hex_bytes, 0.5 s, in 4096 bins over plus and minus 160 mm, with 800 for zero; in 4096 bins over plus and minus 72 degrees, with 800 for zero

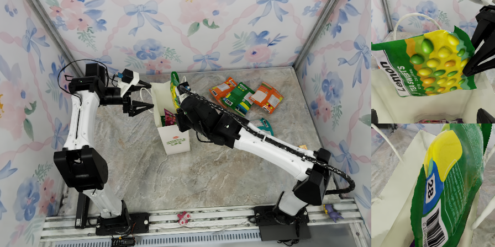R -35 676 426, -48 57 67, 85 13 51, 11. L -144 643 468, 95 26 17, 18 -1 -98, 83. Camera 970, -2 87 49, 100 2 0

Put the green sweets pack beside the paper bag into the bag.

7F67F98098047F67FBE87800800800800800800202
